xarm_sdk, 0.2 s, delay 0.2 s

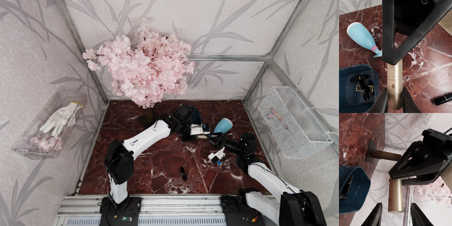R 279 -142 215, 51 85 -11, -13 20 97, 42. L 285 -84 207, 7 -67 -74, -98 9 -17, 19. Camera -107 69 889, 63 -1 -78, -1 -100 1
right.set_servo_cartesian([278.5, -141.9, 214.6, 96.6, 12.3, 150.6])
right.set_gripper_position(387)
left.set_servo_cartesian([285.2, -84.4, 206.9, -166.7, -40.5, -103.7])
left.set_gripper_position(176)

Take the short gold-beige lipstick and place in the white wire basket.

right.set_servo_cartesian([279.6, -132.6, 212.8, 97.2, 11.5, 152.3])
right.set_gripper_position(0)
left.set_servo_cartesian([286.1, -84.2, 206.4, -166.5, -40.4, -103.7])
left.set_gripper_position(0)
